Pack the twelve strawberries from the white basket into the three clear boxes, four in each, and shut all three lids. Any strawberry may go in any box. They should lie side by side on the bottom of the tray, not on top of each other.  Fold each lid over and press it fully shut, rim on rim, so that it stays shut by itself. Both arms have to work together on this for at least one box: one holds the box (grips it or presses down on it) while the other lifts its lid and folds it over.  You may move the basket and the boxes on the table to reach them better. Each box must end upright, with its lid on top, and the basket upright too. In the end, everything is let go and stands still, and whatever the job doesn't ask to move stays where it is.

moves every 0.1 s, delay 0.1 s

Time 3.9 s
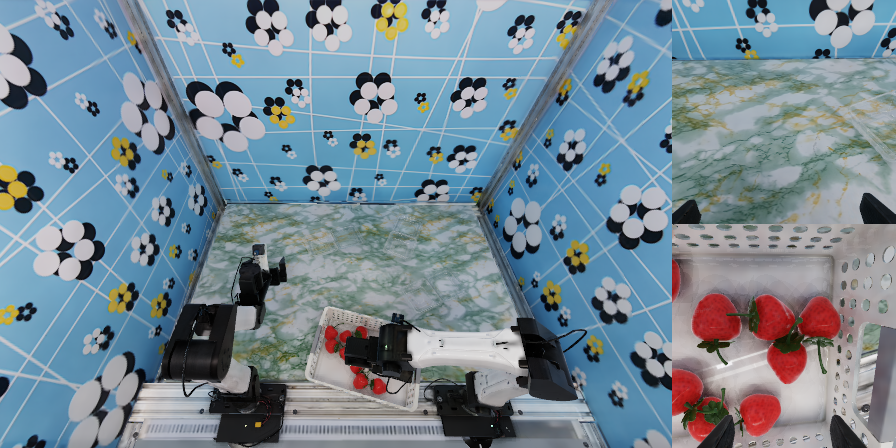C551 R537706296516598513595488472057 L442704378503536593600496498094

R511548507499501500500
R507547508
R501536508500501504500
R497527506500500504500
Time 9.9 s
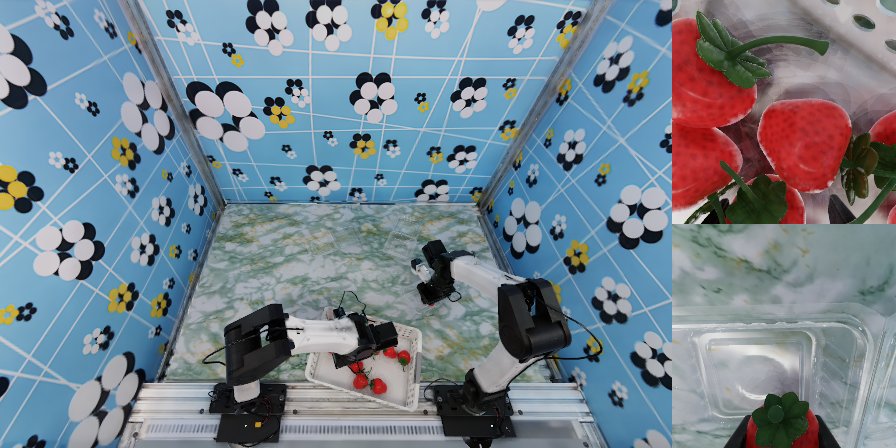C551 R577722349500600502591499541038 L508724307492599515594502534045

R501497497497501500507 L493501500501501503485
R501487497 L492496499500501503494
R500468498 L493474498500501503494
R499451500 L495452497500501502495
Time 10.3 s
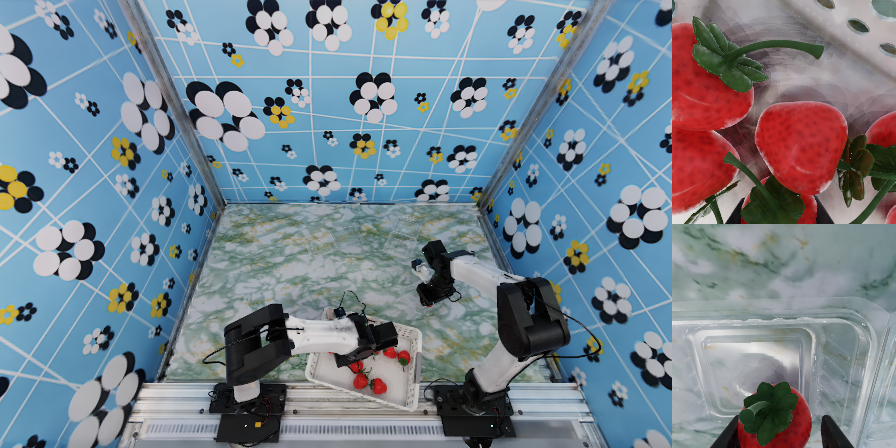C551 R578721348501600499592500540046 L507723307490598515594504534035

R499452500 L493432503501499500505
R500461496 L486423507502498498500
R495476487 L464435520503494499500
R489483483498499500500 L447450533503490501500
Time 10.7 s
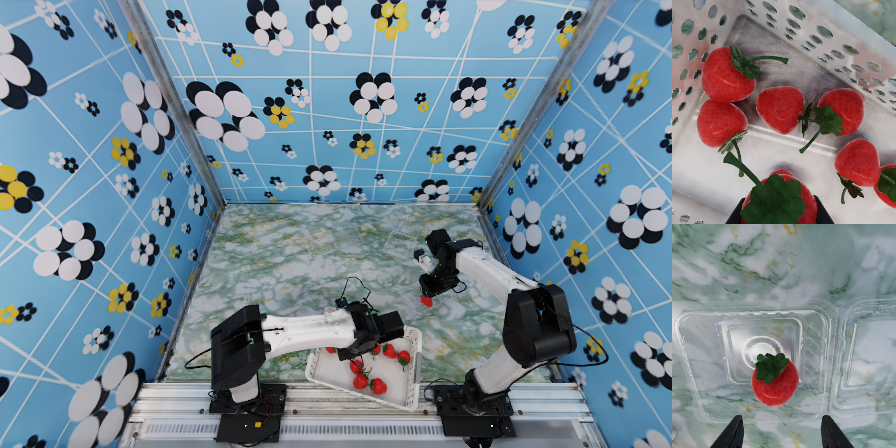C551 R577711350500600501592500540046 L508702309497598518594497535035

R473480475 L432473552504486500500
R458474467501498501500 L427488563506485497500
R442470453501498501510 L429503572507484494500
R434470443499499501510 L439510578509485491500
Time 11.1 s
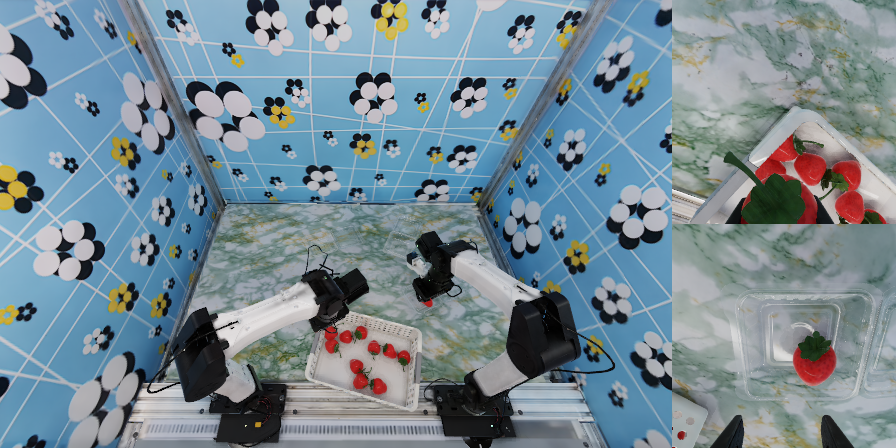C551 R565705342499600502589500545050 L484696328494598520583494556035

R429477437498501501506 L459512587510486487500
R428483436498503500500 L475513593511486484500
R426489440500505501500 L497515600510487482500
R425494442500506502500 L513511606511486481500
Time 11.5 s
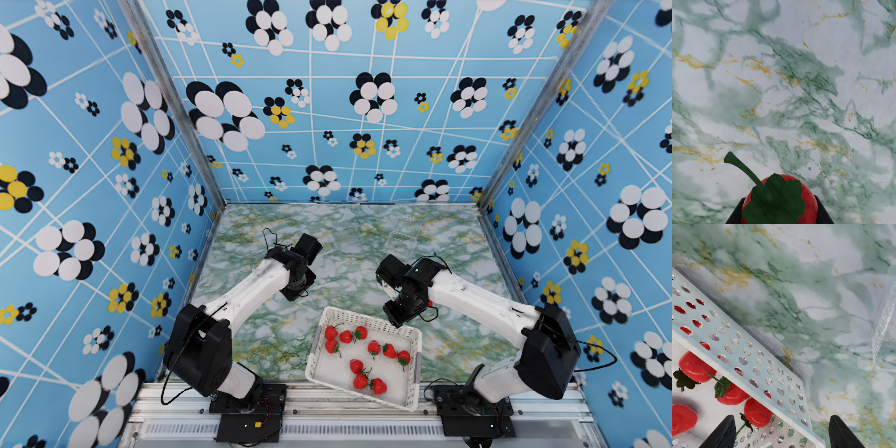C551 R539700321498600501585501553055 L468703354496597524566485574035

R429505447500506501500 L530505610513486479500
R433512452500507501500 L538502608513484479500
R445511465501507502500 L543501599511482480500
R455507475501506503500 L544502591509482481500
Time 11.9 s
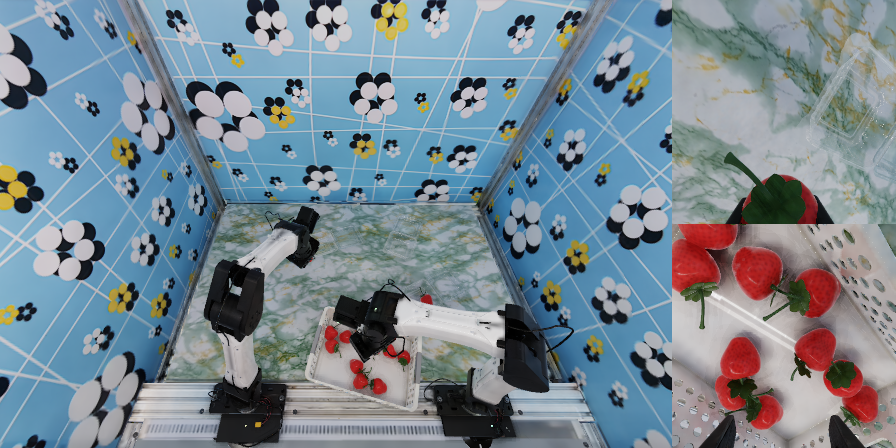C551 R518705302500600499584501554055 L477708388506594533551468580035

R471500488501506504500 L537501571507484483500
R482496495501505503500 L531501554504487486500
R490495499501503503500 L520500530502491489500
R493495499 L513499516501494492500
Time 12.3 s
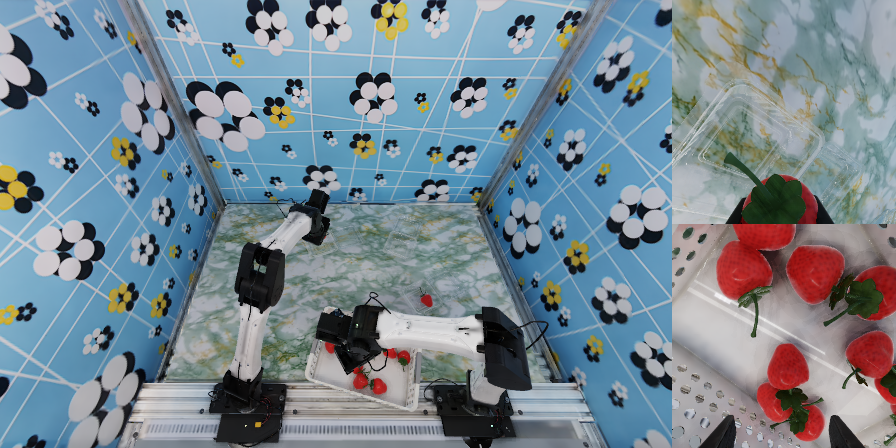C551 R513706299498600499586502550055 L485709408511591540536458583035

R494496498 L507500504499497495500
R494496498 L506499503499499496500
R494496498 L506499503500500496500
R495496499 L506500502500500496500
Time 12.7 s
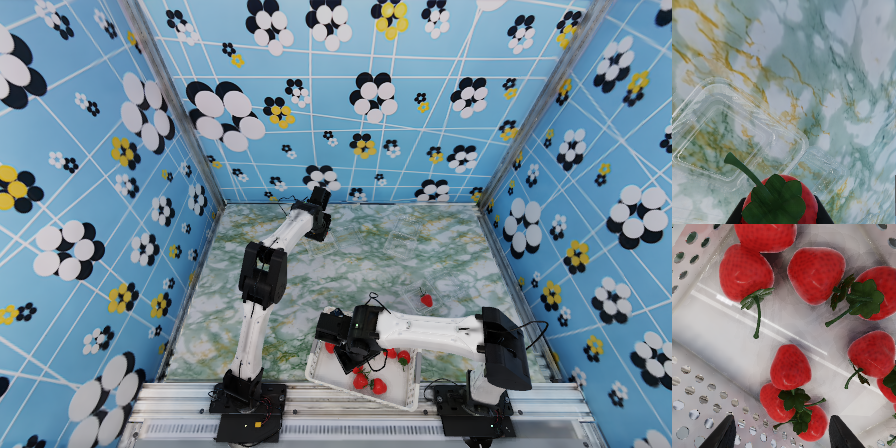C551 R512705299497600499587503550055 L487709410512590541532457585035

R497498500 L505501502500500497500
L505501502500500497500
L504501502
L504501502
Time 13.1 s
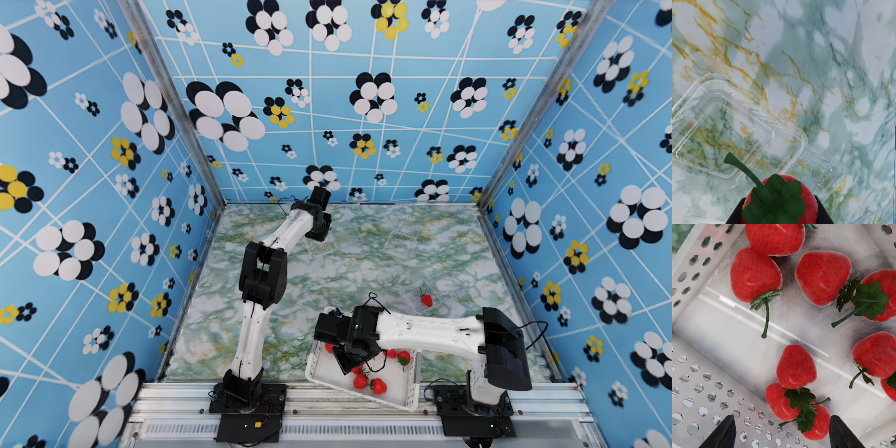C551 R511705299496600500587503550055 L487709410513591540531458585035

L503500503
L502499503
L501498503
L501497503
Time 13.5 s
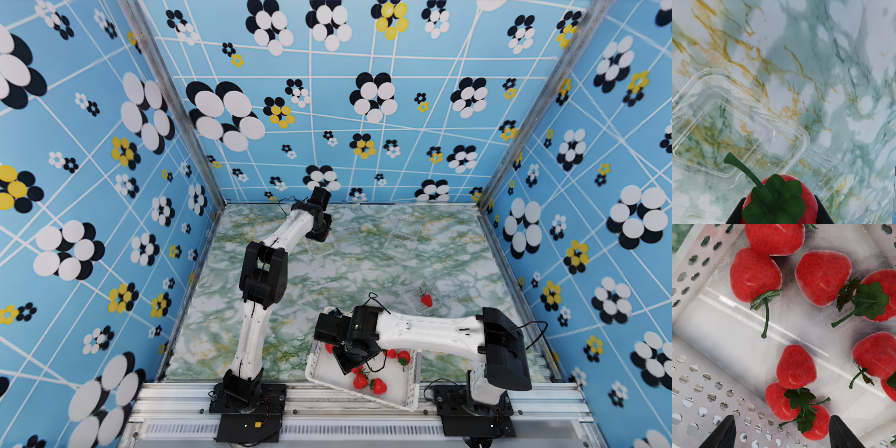C551 R511705299496600500587503550055 L488710410515591540530457585035

L501498502
L500498501
hold
hold
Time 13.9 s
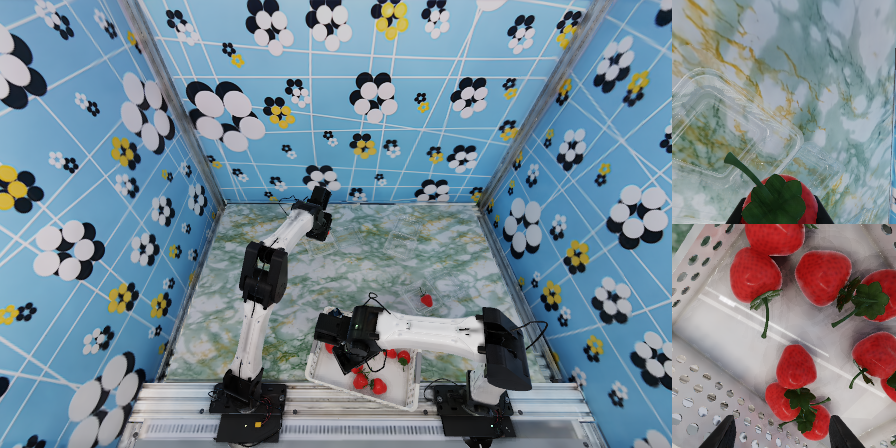C551 R511705299496600500587503550055 L488709410515590541530456585035

hold
R504504500 L500509500
R509508499 L500518501
R511524499 L499534503500499502500
R513538498500500498500 L498549502499499503500
R508543500 L498548501498498503500
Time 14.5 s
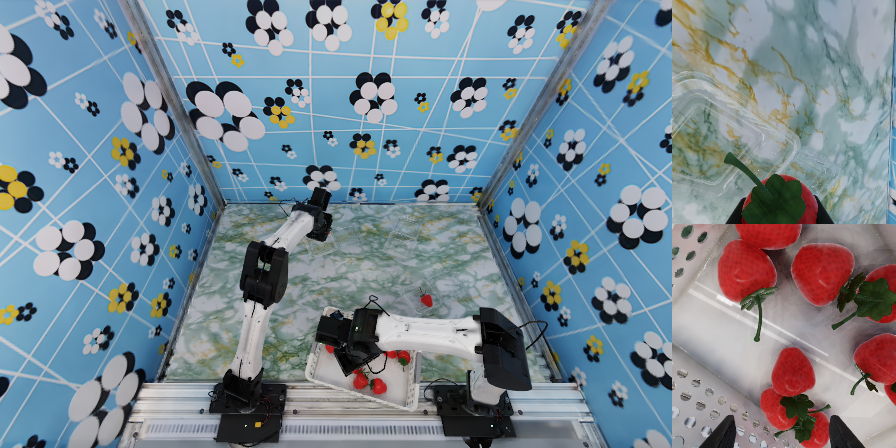C551 R513710298498600499587502550055 L489712412515589542530455584035

R501545502 L498538502499498503500
R498538502 L498518503501498502500
R498530502 L497506502502499502500
R498516502 L496504500501499502514
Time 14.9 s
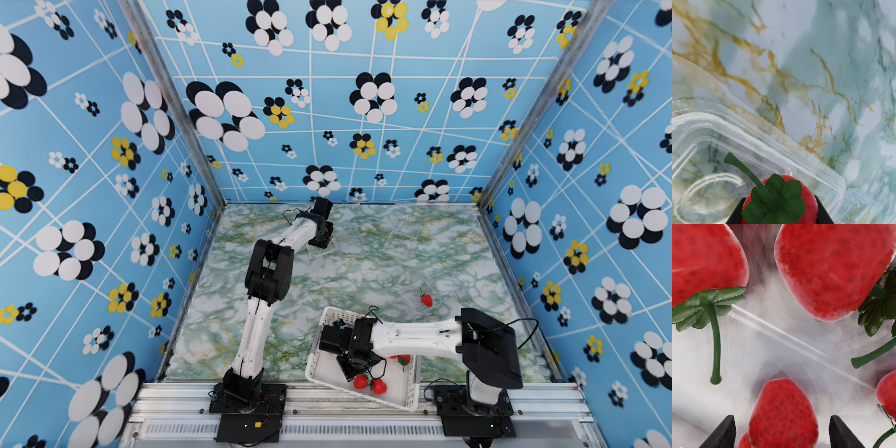C551 R514722298499600499587501550055 L489723412514590541530457585035

R499508502 L495505497500499502511
R503505501501500500474 L495496495500499503507
R506505500500500499474 L494488493499499503500
R507500500500500498485 L494468491
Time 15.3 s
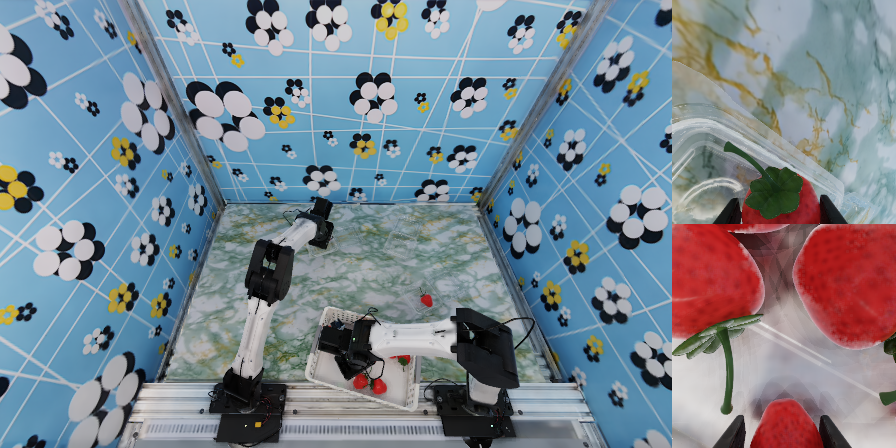C551 R512724299495600500587504550036 L489723412514590542530456585046

R508495500500500498493 L494449489
R510475500500500498494 L497442485502503503500
R513456500500500498494 L501440482505506503500
R525443501500501499504 L508451463506516508500
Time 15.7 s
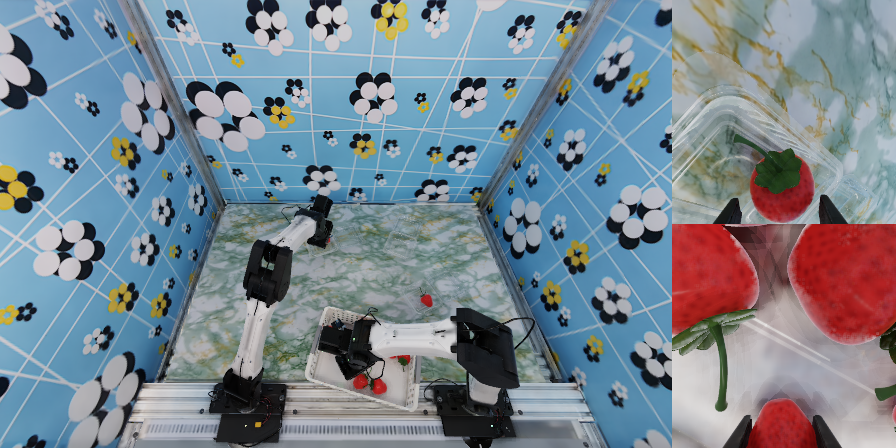C551 R514722298498600499587502550035 L488715409513591541532458585046

R536439503 L513467445504524513500
R563448504500502499500 L519479424504535520505
R583458505500502496500 L525478417507543522505
R600465509499502494500 L526474412509548523500
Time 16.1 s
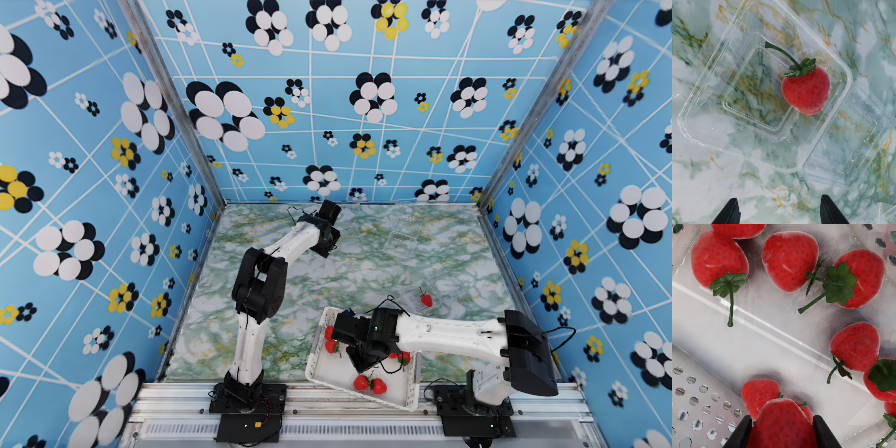C551 R525703300492600501588506547035 L495710386511592536561465571050

R604465513498501493500 L527470414511550523500
R600477528498500493500 L525471415511551523500
R596491538497498493500 L523476414510551524500
R579508552496495492500 L519481411508550526500
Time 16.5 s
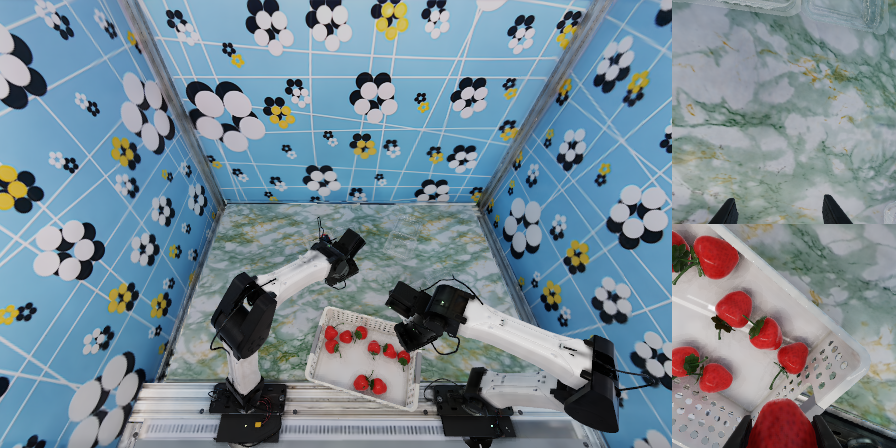C551 R551694310493600504592505538035 L506703360514592538591474531051

R560516563496491494500 L516484409508549527500
R536524574497489497500 L512496413507546526500
R518526587500489501500 L508507418507543525500
R505522586504490502500 L500515438506534522500
